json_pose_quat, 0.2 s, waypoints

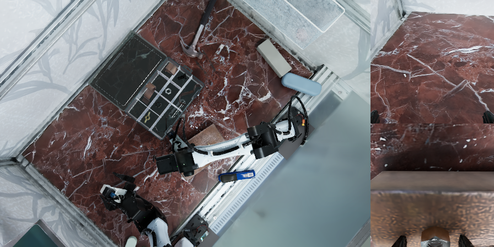R 226 56 58, -1 -1 -100, -24 -97 1, 47. L 376 345 79, 89 26 -39, 26 -97 -6, 95. Camera 265 17 1157, 5 -5 -100, -74 -67 0
{"right": {"position": [0.226, 0.056, 0.058], "rotation": [0.005, 0.993, -0.120, -0.006], "gripper": 0.047}, "left": {"position": [0.376, 0.345, 0.079], "rotation": [0.095, -0.828, -0.092, -0.546], "gripper": 0.095}}

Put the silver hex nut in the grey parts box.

{"right": {"position": [0.227, 0.055, 0.059], "rotation": [0.008, 0.993, -0.120, -0.007], "gripper": 0.001}, "left": {"position": [0.376, 0.345, 0.080]}}
